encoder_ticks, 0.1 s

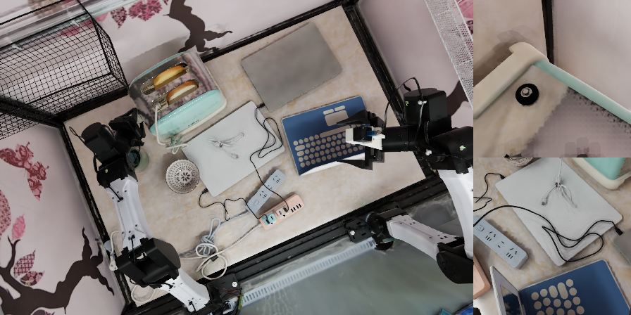R joints -5 81 84 -71 -46 -60, 303 -208 282, 32 69 -64, 90 -43 -2, 93. L joints 6 137 113 -18 28 -83, 630 285 112, 69 -40 -60, 63 -6 77, 31. Camera 327 70 959, 7 -3 -100, -39 -92 0
1992,2971,3008,1237,1528,1369,93,2120,3604,3331,1841,2372,1103,31

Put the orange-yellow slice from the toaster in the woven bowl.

1992,2971,3008,1237,1528,1369,92,2103,3516,3193,1906,2317,1047,25
